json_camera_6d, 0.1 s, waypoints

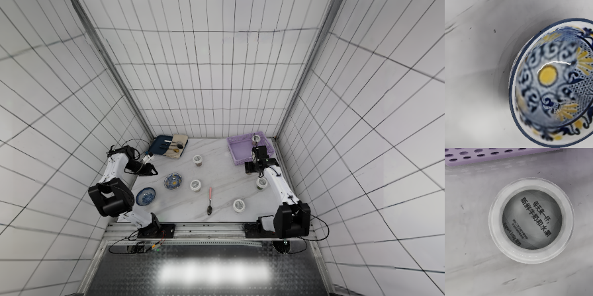R 202 125 852, -3 20 98, 100 -7 5, 90. L -432 163 836, 39 49 78, 92 -14 -36, 40. Camera 901, 0 -64 -77
{"right": {"position": [0.202, 0.125, 0.852], "rotation": [-0.076, -0.976, 0.202, 0.997, -0.068, 0.046], "gripper": 0.090}, "left": {"position": [-0.432, 0.163, 0.836], "rotation": [0.067, -0.858, 0.509, 0.920, -0.144, -0.364], "gripper": 0.040}}

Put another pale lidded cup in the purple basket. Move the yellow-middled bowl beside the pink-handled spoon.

{"right": {"position": [0.206, 0.138, 0.918], "rotation": [-0.069, -0.977, 0.201, 0.997, -0.063, 0.037], "gripper": 0.090}, "left": {"position": [-0.408, 0.201, 0.883], "rotation": [0.065, -0.861, 0.505, 0.923, -0.140, -0.358], "gripper": 0.040}}
